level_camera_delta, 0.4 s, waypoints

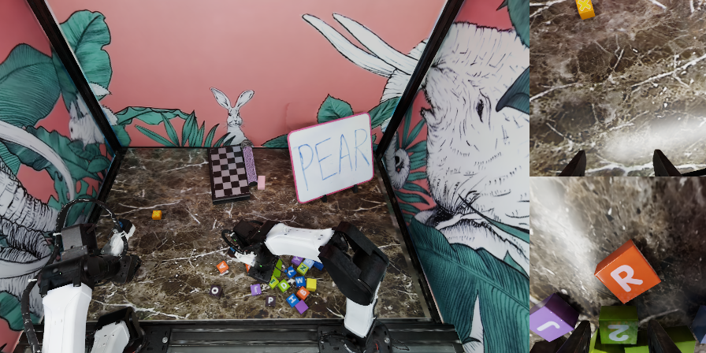R 16 884 323, -2 100 1, 37 0 93, 46. L -359 761 304, 9 88 47, 98 1 -20, 54. Camera 910, 2 78 63, 100 -2 0

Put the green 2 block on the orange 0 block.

R502508500498502498501 L500500500500500500501
